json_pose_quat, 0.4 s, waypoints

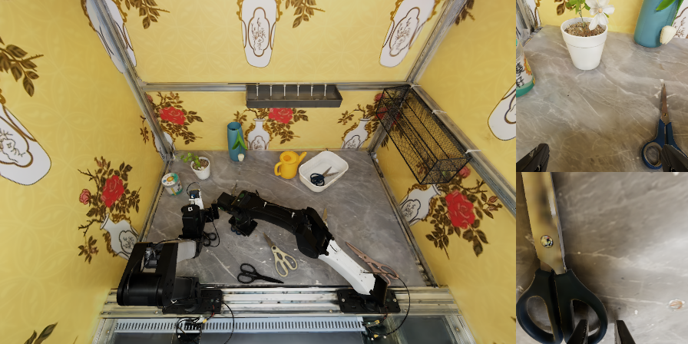R 261 141 19, 3 6 -100, -57 -82 -6, 19. L 352 310 97, 92 5 -39, 7 -100 5, 87. Camera -126 69 888, 63 1 -77, 0 -100 -1
{"right": {"position": [0.261, 0.141, 0.019], "rotation": [0.032, -0.953, 0.301, -0.005], "gripper": 0.019}, "left": {"position": [0.352, 0.310, 0.097], "rotation": [0.002, 0.834, 0.044, 0.550], "gripper": 0.087}}

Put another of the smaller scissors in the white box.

{"right": {"position": [0.260, 0.140, 0.010], "rotation": [0.029, -0.956, 0.293, -0.005], "gripper": 0.018}}
